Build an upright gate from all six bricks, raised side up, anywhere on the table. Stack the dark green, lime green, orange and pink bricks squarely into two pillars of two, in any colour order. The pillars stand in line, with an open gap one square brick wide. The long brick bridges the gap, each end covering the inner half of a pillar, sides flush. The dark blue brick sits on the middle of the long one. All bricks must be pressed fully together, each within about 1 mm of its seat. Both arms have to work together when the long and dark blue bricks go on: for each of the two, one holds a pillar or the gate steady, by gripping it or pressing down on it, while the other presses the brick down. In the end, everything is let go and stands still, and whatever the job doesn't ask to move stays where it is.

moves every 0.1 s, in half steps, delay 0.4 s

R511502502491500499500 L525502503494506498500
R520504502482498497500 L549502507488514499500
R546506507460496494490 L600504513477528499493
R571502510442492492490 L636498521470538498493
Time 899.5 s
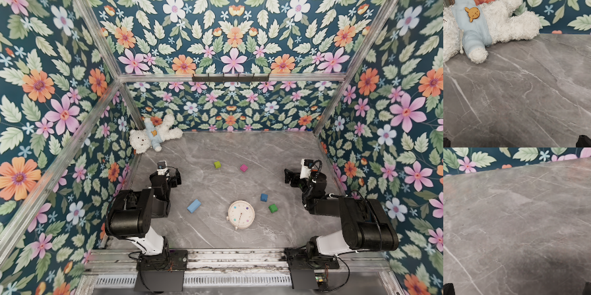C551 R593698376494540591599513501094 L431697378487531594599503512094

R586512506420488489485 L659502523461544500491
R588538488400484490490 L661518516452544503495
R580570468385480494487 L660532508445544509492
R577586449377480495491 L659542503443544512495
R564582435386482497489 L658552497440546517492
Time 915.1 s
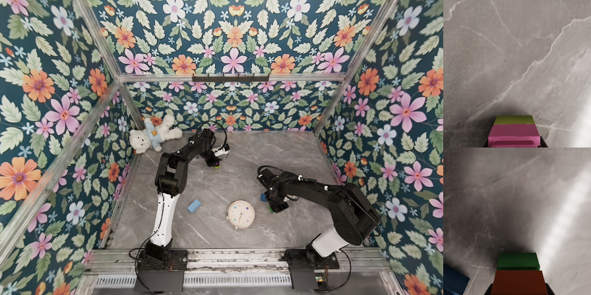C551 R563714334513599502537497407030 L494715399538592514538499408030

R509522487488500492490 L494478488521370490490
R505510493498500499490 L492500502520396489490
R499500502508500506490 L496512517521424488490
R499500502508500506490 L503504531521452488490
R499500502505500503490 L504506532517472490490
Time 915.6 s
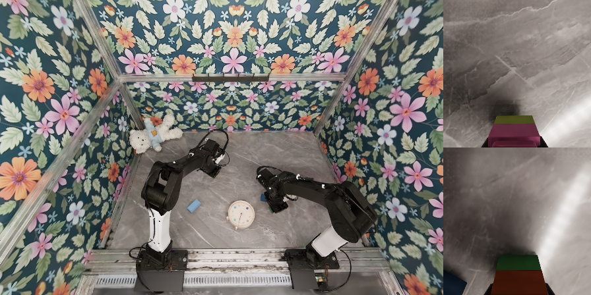C551 R564715334515599500537495407030 L490710381520595526580500440030

L504504522510484492490
L503502517506490495490
L505502511503492495490
L505502511502494497490
L504502508502494497490
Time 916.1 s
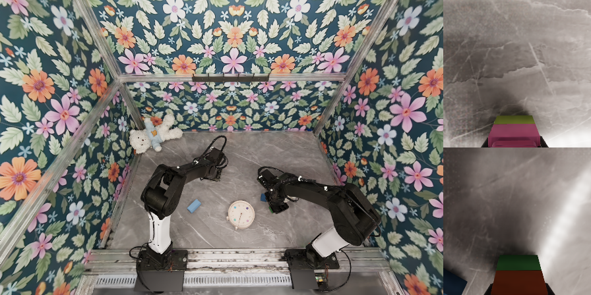C551 R564715334513599503537498407030 L489715379507592538598502478031

L504502508
L504502508
L503502507
L503502507
L502502504
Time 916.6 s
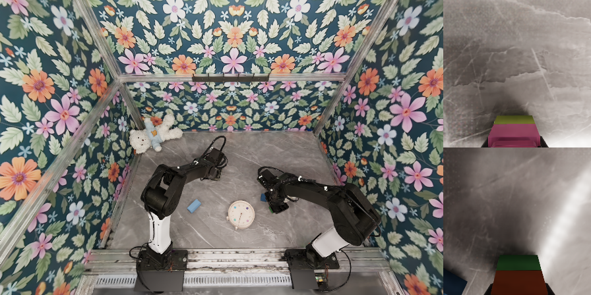C551 R564715334513599503537498407030 L489715380507591541598501482031

L503502502
hold
hold
hold
hold
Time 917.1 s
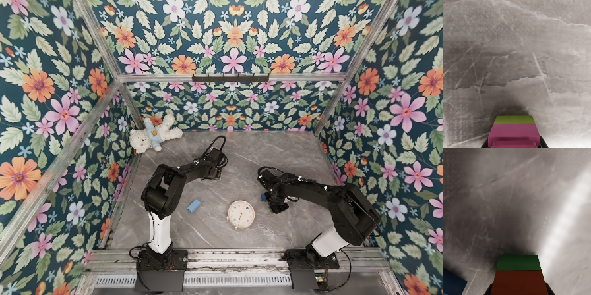C551 R564715334513599503537498407030 L489715381507591542599500483031

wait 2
R499490502 L499502497497502501526
R499480502 L499502497497502501526
R498454503502498501490 L499500497497502501523
R497430505502496501490 L503486502
R479414517503462492490 L507468507505502496500
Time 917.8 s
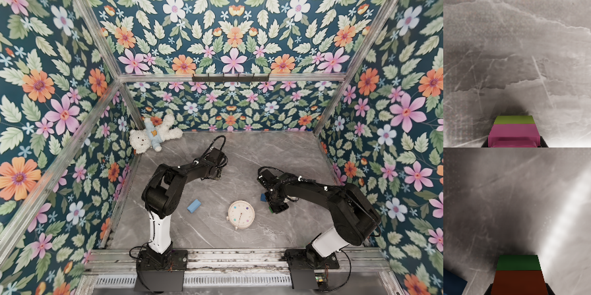C551 R564715334513599503537498407030 L489715382507590542599500484032

R462414523503430485490 L507458507506502495500
R451442529504400476490 L504434508506502495500
R452474535508384471490 L503410509506502495500
R456498540510378468490 L455402513502510497500
R448502551517372473490 L406406513497518498500
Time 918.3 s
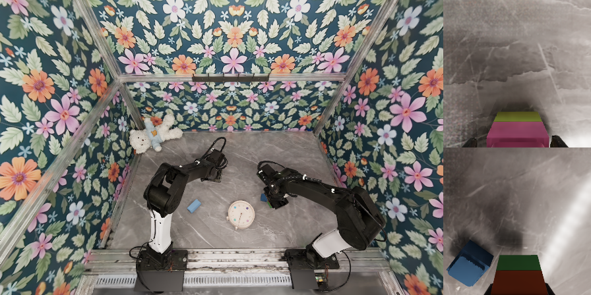C551 R559706338510599509543504410030 L489718380505592538599502483055

R432494567521370483490 L356438508487524501500
R418490577521368490490 L339466501482528505500
R407490582519364494490 L348484488479538505500
R397492582514362497490 L359486478478546504500
R388490585504360501490 L393486441474554506500
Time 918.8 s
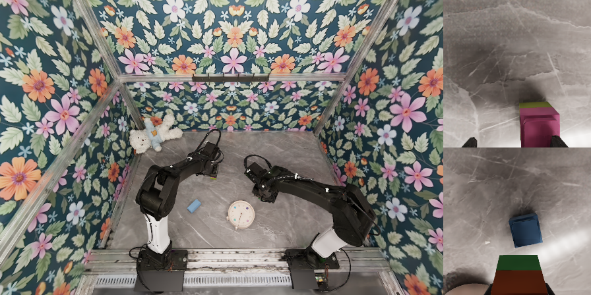C551 R549702344511597522588501452030 L484708382507592538598500481055

R385492586499362502490 L422490405472560510500
R384492580491366496490 L494498365472558510500
R389498566484368489490 L547496343474552509500
R405502546480380484490 L583492344480542508500
R427510528479392478490 L594492356484534509500
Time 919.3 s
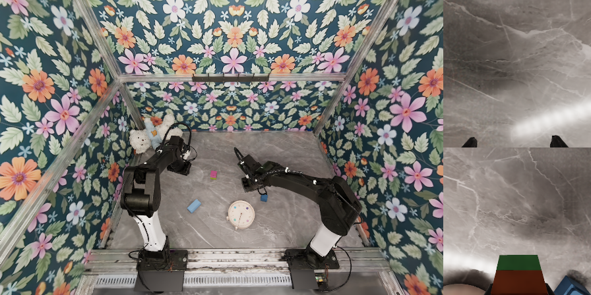C551 R532702359490595530593498537030 L447707380506598521594501467055

R454516507477410477490 L583500370487522508505
R470520498477424477490 L570506381489512509505
R485538483478442480490 L542514415492502509500
R496556471478456482490 L520518446495496507500
R508576457479470485490 L501512474499492504500
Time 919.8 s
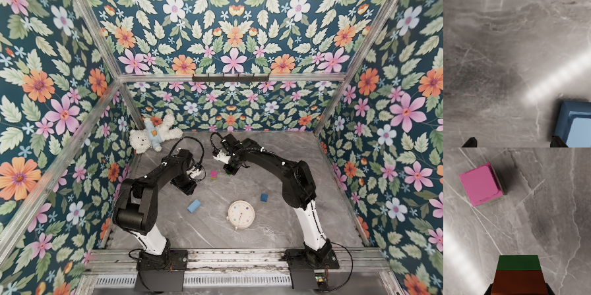C551 R510700378479596519552495585030 L458708354505600504580499440055

R504582466483482493490 L494504488502492504500
R500570476488488499490 L495498497504494501500
R491544489495492504490 L497496498
R483512500500494510490 L497496498
R484502499499494509490 L496496495
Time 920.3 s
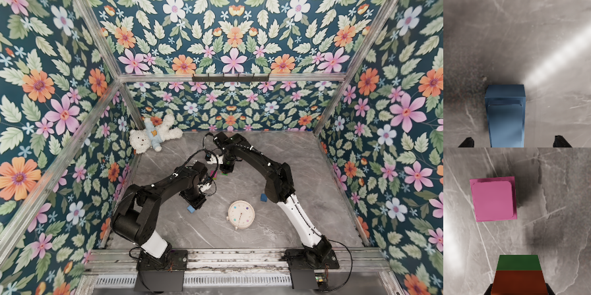C551 R505708381487599506521496598031 L468711338500600497575498434060

R486502495497494508490 L498496496
R487502494497494508490 L498496499
R491502489497496505490
R494502488495496504490
R494502488495496504490
